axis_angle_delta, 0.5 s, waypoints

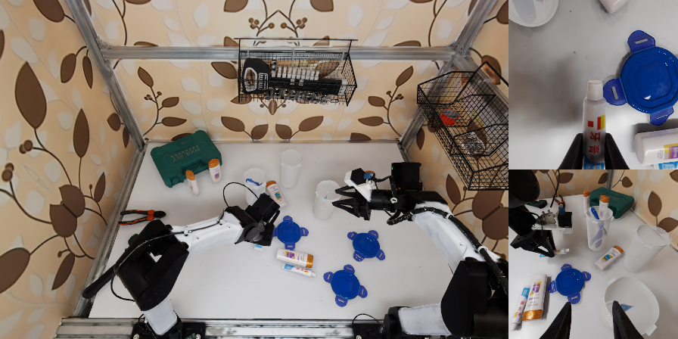R 329 -177 197, 34 84 -43, 93 -36 3, 39. L 282 47 53, 33 -21 -92, -30 -95 11, 20. Camera -119 61 887, 63 1 -78, 0 -100 -1

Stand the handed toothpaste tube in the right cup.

right position: -1.7 4.5 2.9; rotation: -0.39 0.10 0.92 24.5; gripper: 3.9
left position: 1.0 -4.2 5.7; rotation: -0.44 -0.47 -0.76 29.0; gripper: 1.5
